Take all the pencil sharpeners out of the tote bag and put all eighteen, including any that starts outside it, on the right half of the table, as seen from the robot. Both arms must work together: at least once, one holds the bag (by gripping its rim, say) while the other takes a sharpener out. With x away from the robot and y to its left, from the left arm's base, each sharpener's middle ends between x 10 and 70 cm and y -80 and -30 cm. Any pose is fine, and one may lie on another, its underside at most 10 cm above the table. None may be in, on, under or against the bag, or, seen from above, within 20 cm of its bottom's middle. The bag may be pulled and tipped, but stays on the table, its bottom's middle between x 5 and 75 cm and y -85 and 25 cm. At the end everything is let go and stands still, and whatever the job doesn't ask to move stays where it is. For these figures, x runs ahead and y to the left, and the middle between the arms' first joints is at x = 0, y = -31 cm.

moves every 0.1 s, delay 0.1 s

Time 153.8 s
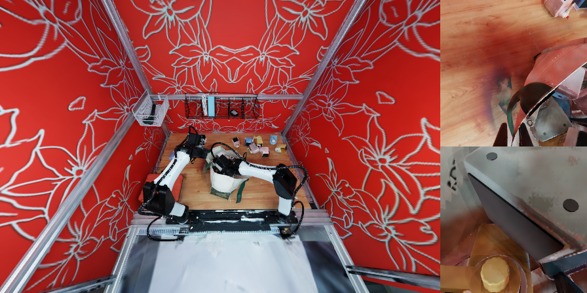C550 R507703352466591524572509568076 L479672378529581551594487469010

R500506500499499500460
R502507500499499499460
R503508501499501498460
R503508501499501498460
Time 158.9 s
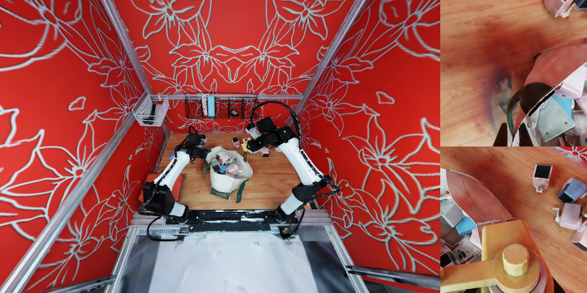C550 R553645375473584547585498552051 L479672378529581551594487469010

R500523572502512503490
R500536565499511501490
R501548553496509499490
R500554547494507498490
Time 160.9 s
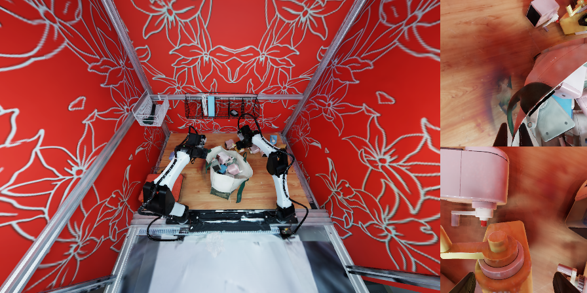C550 R551701415486592536593500538071 L479672378529581551594487469010

R504507501
R504507501
R504494498
R505481496
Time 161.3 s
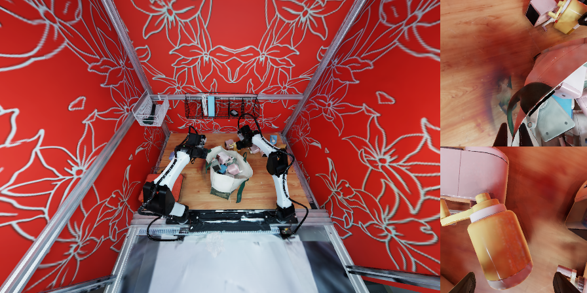C550 R551701416486592536593500537072 L479672378529581551594487469010

R504461491500501500500
R504447487501501501500
R503435477502500501500
R502421469504498502500
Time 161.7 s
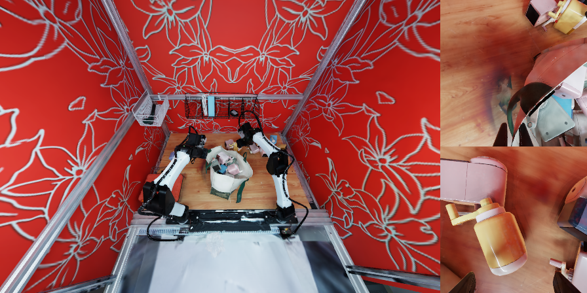C550 R552694416486592537593500536072 L479672378529581551594487469010

R497409460507496503500
R493404455509495504500
R486410446509492504500
R482421440508490504500
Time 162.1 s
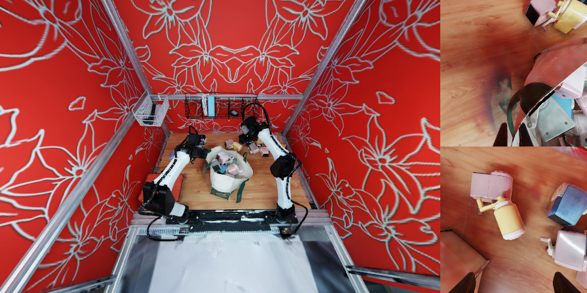C550 R552672408483589543593500538072 L479672378529581551594487469010

R481438431505488502500
R481452425502486501500
R480469419499483499500
R479479417497481498500
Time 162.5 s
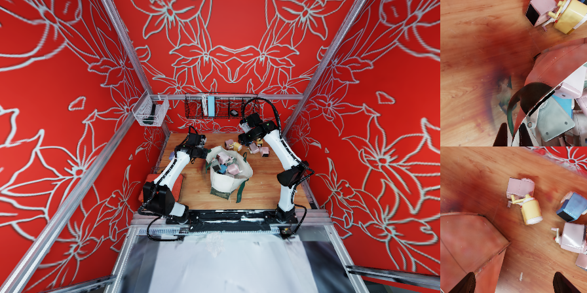C550 R545653390475585547588499548072 L479672378529581551594487469010

R480486415496480497500
R480488415496479497500
R482490416496479497506
R483490418496480497506
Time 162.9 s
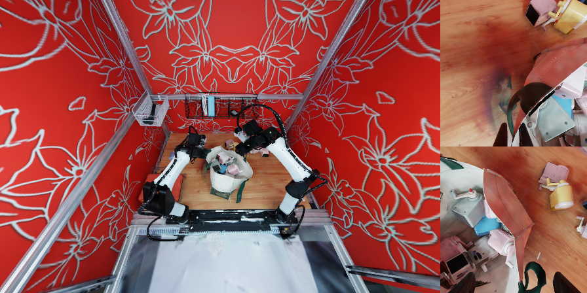C550 R538649369470587540578499562072 L479672378529581551594487469010

R488492428496483497500
R492493438497485498500
R500496459497492498500
R505497475498496499500
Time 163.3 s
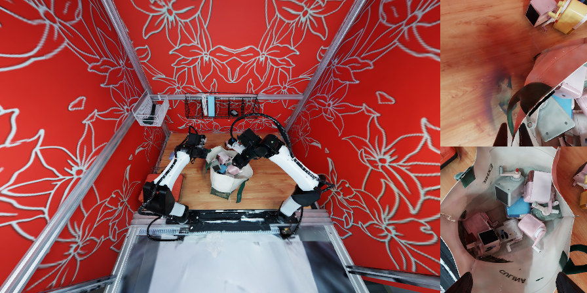C550 R531646348464588531563499577077 L479672378529581551594487469010

R508497486
R508496489
R507496489
R507495489
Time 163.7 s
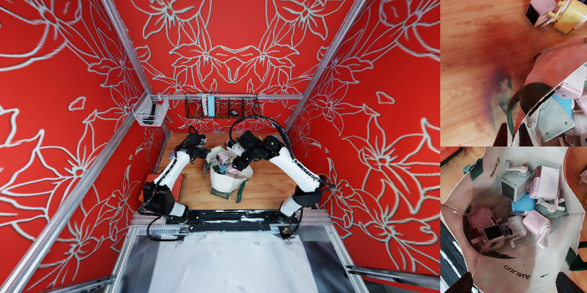C550 R530647345465589529561499579077 L479672378529581551594487469010

R506495490
R503497493
R501500497
R499503499
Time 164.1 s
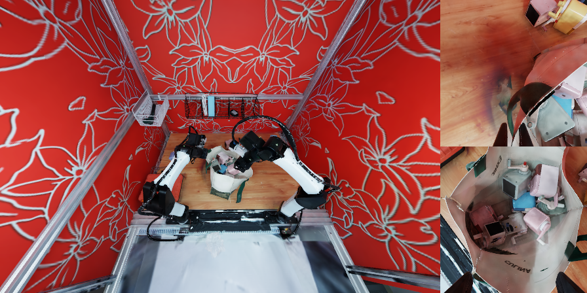C550 R532645342464589529561499579077 L479672378529581551594487469010

R499503500
R499502500
hold
hold
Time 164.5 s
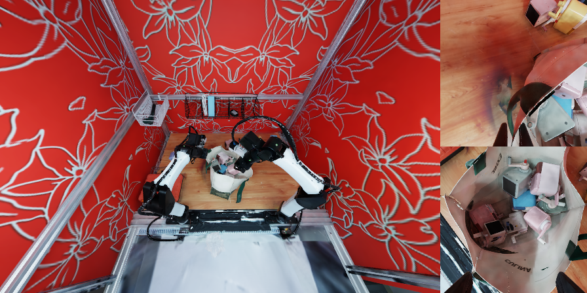C550 R533645342464589528561499579077 L479672378529581551594487469010

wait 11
R496512500495497498507
R494524499491493496507
R490544498485488494500
R488559497480483493500
R487565498476481495500
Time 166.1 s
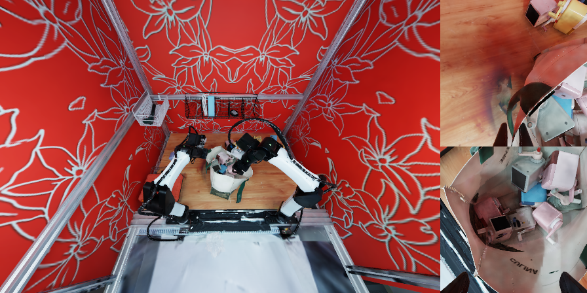C550 R531653341467593517556505583084 L479672378529581551594487469010

R485565497475480499500
R484563495475480504500
R484561492474481507500
R484552493477483510500
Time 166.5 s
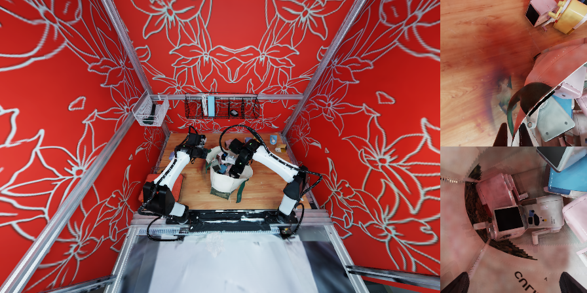C550 R527676341472595486543526586084 L479672378529581551594487469010

R485544494480486511500
R490525495487490510500
R494509496492494508500
R497499497496496506500
